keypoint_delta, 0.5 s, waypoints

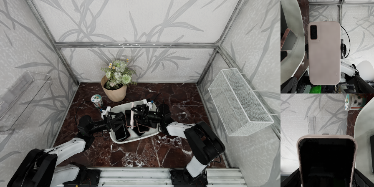R -39 649 369, -98 2 18, 1 100 -2, 75. L -111 645 323, 94 1 34, 1 -100 2, 88. Camera 847, 0 78 62, 100 0 0

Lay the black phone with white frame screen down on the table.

R500500500500519500500481500 L541502503501502498500502499
